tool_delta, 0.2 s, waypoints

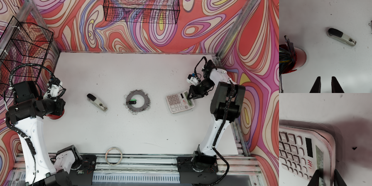R 314 895 486, -37 92 -7, 90 38 23, 20. L -344 694 346, 11 82 56, 98 0 -19, 15. Camera 932, 1 87 50, 100 -1 0

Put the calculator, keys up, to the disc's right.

R492492506506497501480 L500500500500500500501
